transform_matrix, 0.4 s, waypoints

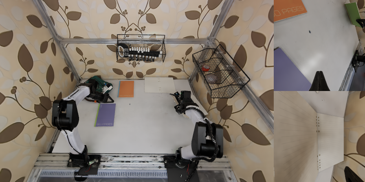R 352 -392 105, 51 -37 -78, 23 -81 54, 87. L 377 157 135, 6 -76 -65, -44 -61 66, 0. Camera -142 -38 884, 64 1 -77, 1 -100 -1
right matrix: 0.830 0.233 0.507 0.352 0.454 -0.811 -0.369 -0.392 0.325 0.536 -0.779 0.105; gripper: 0.087
left matrix: 0.894 -0.444 0.061 0.377 -0.248 -0.605 -0.756 0.157 0.373 0.661 -0.651 0.135; gripper: 0.000

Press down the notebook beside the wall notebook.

right matrix: 0.762 0.204 0.614 0.350 0.580 -0.636 -0.509 -0.350 0.287 0.745 -0.603 0.087; gripper: 0.048
left matrix: 0.894 -0.444 0.061 0.377 -0.248 -0.604 -0.758 0.157 0.373 0.662 -0.650 0.135
